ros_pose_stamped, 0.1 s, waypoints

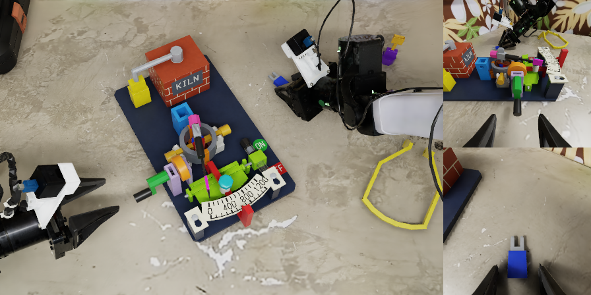R 504 -139 14, 60 51 -61, 65 -76 0, 46. L 245 169 105, 46 -85 -26, -88 -47 -1, 45. Camera 11 17 709, 46 -3 -89, -3 -100 2
right_pose: {position: {x: 0.5038, y: -0.1385, z: 0.0143}, orientation: {x: -0.843, y: -0.309, z: -0.413, w: 0.154}}
right_gripper: {position: 0.0456}
left_pose: {position: {x: 0.2451, y: 0.1695, z: 0.1052}, orientation: {x: 0.681, y: -0.410, z: 0.522, w: 0.310}}
left_gripper: {position: 0.0455}

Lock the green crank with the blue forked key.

right_pose: {position: {x: 0.5035, y: -0.1383, z: 0.0139}, orientation: {x: -0.842, y: -0.310, z: -0.414, w: 0.154}}
right_gripper: {position: 0.0419}
left_pose: {position: {x: 0.2453, y: 0.1695, z: 0.1054}, orientation: {x: 0.683, y: -0.409, z: 0.519, w: 0.310}}
left_gripper: {position: 0.0457}
